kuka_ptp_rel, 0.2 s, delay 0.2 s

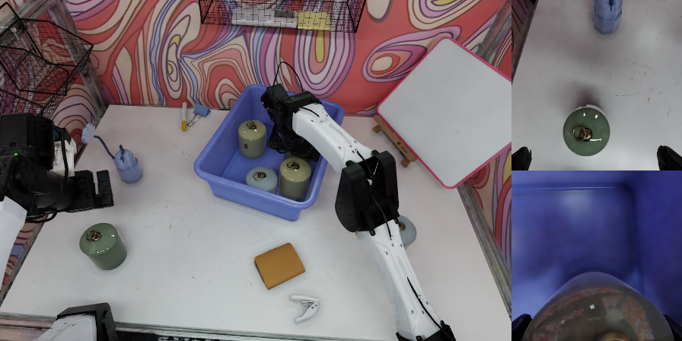R joints 30 149 144 -70 22 48, 514 -83 66, 41 -22 -89, -38 -92 6, 93. L joints 12 55 64 -68 -2 -2, 218 353 216, 49 13 -86, 26 -97 0, 93. Camera -123 -3 736, 64 4 -77, 6 -100 0

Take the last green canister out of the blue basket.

R: PTP_REL {A1 0.01, A2 -0.16, A3 -0.39, A4 0.09, A5 0.00, A6 0.01}
R: GRIP(93.4)
L: GRIP(93.3)
